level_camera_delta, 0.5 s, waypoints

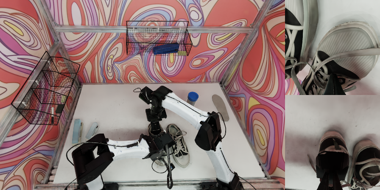R 74 751 457, -1 100 8, 99 -1 17, 6. L 93 827 327, 22 89 40, -75 42 -52, 0. Camera 884, 0 76 65, 100 0 0

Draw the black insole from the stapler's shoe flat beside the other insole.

R501497499500501500494 L483524493493497508500
